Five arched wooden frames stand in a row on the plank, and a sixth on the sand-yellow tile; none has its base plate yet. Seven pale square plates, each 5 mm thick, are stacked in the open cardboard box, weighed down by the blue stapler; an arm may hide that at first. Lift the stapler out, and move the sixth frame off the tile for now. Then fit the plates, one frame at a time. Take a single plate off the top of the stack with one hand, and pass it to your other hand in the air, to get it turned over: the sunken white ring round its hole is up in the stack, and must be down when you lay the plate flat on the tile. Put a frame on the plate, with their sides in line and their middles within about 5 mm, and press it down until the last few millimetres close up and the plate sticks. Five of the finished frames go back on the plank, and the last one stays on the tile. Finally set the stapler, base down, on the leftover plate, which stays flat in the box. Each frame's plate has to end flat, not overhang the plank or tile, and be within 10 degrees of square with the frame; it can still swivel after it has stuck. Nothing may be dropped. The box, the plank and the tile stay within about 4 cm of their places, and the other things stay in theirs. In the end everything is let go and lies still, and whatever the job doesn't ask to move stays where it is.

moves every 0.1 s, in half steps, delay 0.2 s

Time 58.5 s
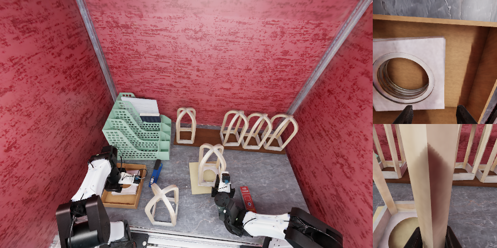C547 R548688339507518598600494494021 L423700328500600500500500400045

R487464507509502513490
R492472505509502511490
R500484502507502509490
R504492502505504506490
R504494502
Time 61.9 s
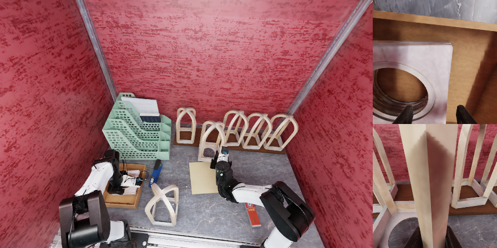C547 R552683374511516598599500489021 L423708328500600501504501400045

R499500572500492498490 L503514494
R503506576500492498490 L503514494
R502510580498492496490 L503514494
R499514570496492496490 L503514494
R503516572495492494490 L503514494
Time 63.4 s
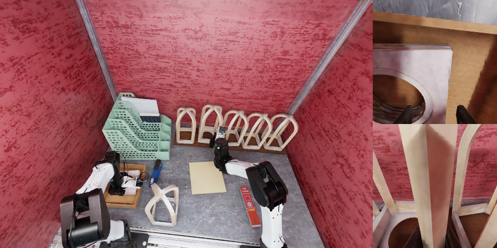C547 R554683407510514598599502490021 L423711328500600500504500400045

R505512528498496496490
R504512526498496496490
R504512520496496496490
R505510516498494496490
R505510512498494496490
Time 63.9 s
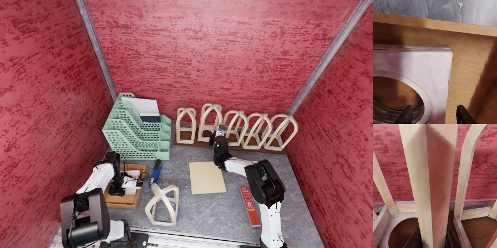C547 R554684410510515598599502490021 L423711328500600500505500400045

R505510512498494496490
R505510510498496496490
R503510510498496496490
R503508510
R501506506
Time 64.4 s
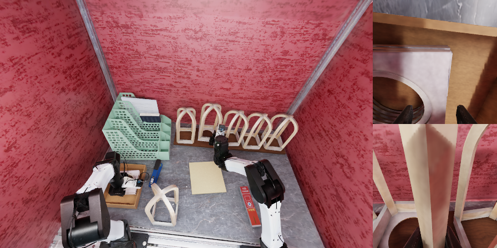C547 R554684411509515598600501491021 L423711327500600500505500400045

hold
hold
hold
hold
hold
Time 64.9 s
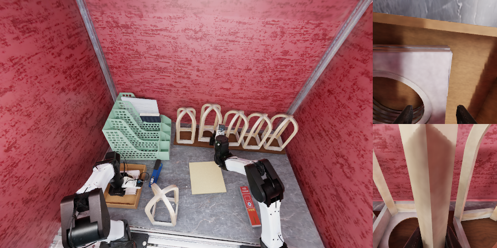C547 R554685412508516598600500492021 L423711327500600500505500400045

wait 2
R500512500
R500522500
R500528500
R500520500
R500510500
R500504498506500501490
R500506498508500501490
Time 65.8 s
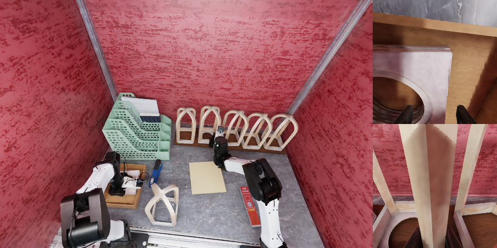C547 R554690412508519598600498492021 L423711327500600500505500400045

R502512498506500501490
R502516498
R502514496
R501508494
R501506494
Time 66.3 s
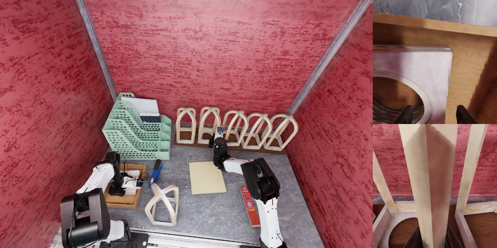C547 R554692412508517598600499492021 L423711327500600500505500400045

R501506494
R501506494
R501508494
R501508494
R501508494
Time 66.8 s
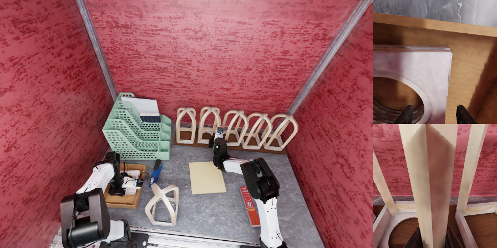C547 R554692412508516598600500492021 L423711327500600500505500400045

R502506496
hold
hold
hold
R502504500500500500531 L500500500500500500460
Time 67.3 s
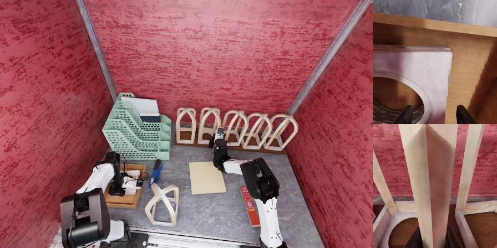C547 R554692412507515599600500492021 L423711327500600500505500400045

R502502500500500500531 L500500500500500500460
R502504500498500498525 L500500498500500500475
R502518498492500497500 L500500500500500500476
R502522496492500497500 L500500500500500500476
R502522498492500497500
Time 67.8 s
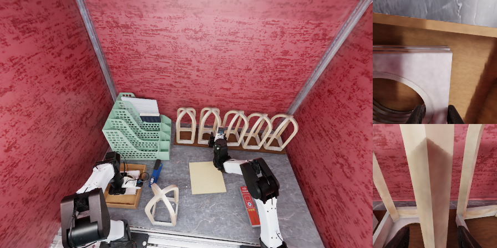C547 R554690412507511599600502493050 L423712327501600500505500400025

R502520498492500497500
R502518498492500497500
R499514494494498497500 L500486498
R499508490 L500474498
R498500482498494500500 L501448492
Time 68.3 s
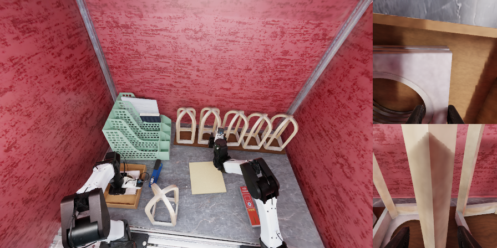C547 R554692412507514599600500492050 L423712327501600500505500400025

R496490476500492500500 L501424490
R490474463504484502500 L522412502505500489490
R487450451510480503500 L543414508504500478490
R486430459515482505500 L549436505502500474490
R481408464521474506500 L565448510501498468490
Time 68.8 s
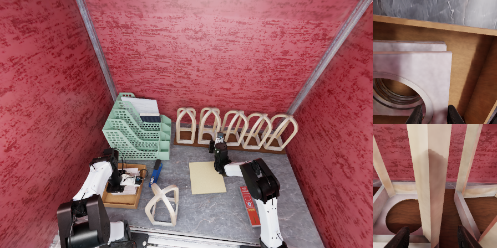C547 R555700406504523597600497496050 L424702328502600501504501400025

R475398466523466506500 L576456517500498462490
R477406464521464506500 L576460523500498462490
R475402474521460506500 L579460527502496458490
R472402481521458506500 L583458528502496456490
R470408483518458504500 L581456527502496458490
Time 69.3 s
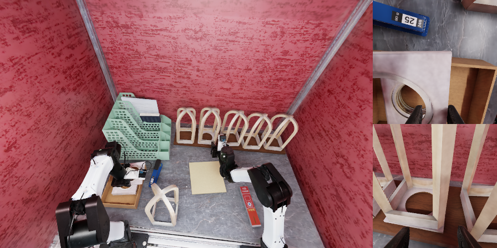C547 R553695398490522597599499510050 L435694330519598501502501400025

R468412481518456504500 L587454528504496457490
R466416477516456504500 L591454528504496455490
R468424475514456503500 L591454526504496455490
R469428473512456503500 L591452530504496455490
R469430471512454501500 L593448531506496455490
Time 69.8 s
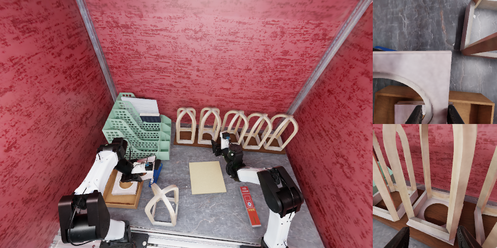C547 R550683395466515593594501534050 L451689335543590501502500400025

R471434473510456501500 L592448536508498455490
R469432471512454503500 L594446537508498453490
R467426473512454503500 L594444539508498453490
R468420475515456505500 L590444540508498455490
R470414475516454504500 L592440540510498453490
